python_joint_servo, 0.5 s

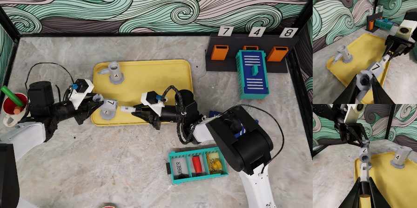R joints 31 132 60 58 -49 -7, 373 67 69, 16 97 -16, 98 -17 -5, 19. L joints 3 98 45 13 50 32, 395 191 110, 52 -75 -41, -82 -57 2, 32. Camera 3 2 901, 43 -1 -90, 0 -100 0
right.servo_j([0.541, 2.312, 1.055, 1.015, -0.852, -0.123])
right.gripper.move(0.019)
left.servo_j([0.054, 1.718, 0.781, 0.229, 0.878, 0.563])
left.gripper.move(0.032)

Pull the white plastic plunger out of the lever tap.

right.servo_j([0.536, 2.292, 1.050, 1.043, -0.868, -0.114])
right.gripper.move(0.000)
left.gripper.move(0.000)
